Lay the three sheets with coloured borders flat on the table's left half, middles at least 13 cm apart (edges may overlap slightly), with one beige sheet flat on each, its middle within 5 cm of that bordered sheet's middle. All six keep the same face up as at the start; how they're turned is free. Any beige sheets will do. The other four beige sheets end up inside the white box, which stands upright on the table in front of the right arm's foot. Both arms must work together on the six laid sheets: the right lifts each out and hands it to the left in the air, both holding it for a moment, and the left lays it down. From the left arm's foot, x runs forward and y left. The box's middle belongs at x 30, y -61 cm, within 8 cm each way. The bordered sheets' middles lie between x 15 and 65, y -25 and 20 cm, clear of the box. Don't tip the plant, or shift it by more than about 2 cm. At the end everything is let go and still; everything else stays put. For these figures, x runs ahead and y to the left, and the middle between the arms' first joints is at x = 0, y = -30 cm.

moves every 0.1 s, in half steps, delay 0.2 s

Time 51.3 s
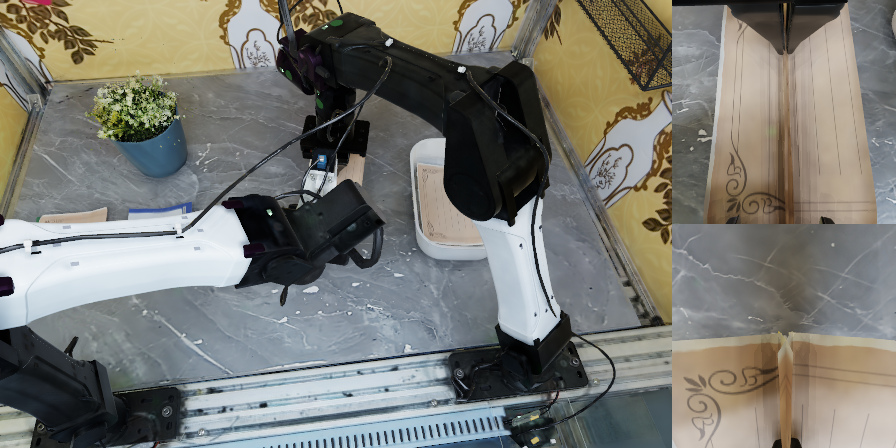C559 R499648365500600498599500486002 L495639335508571570599504484036

R504494499
R502496501
hold
hold
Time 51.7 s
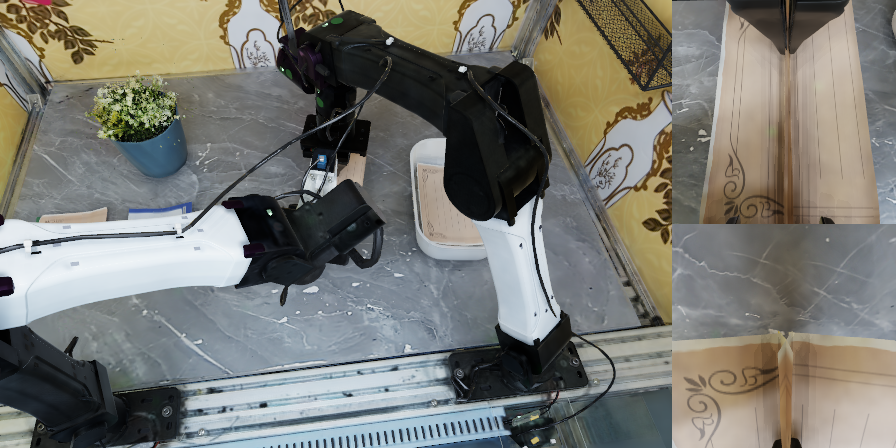C559 R499648364500600497599499484002 L495639335508571570599504484036

hold
hold
hold
hold
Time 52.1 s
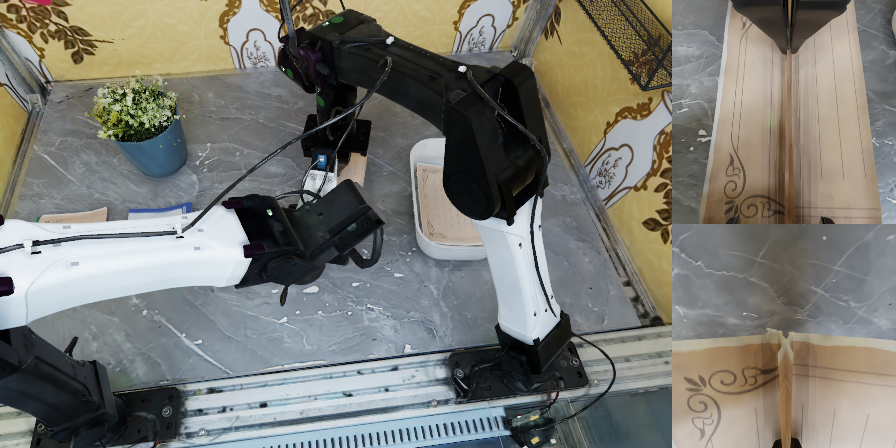C559 R499648364500600496599499484002 L495639335508571570599504484036

L503520511496500501500
L504542522491500501500
L504538520491502501500
L502524515494502498500
L505504506497502497486
L502504501497502497486
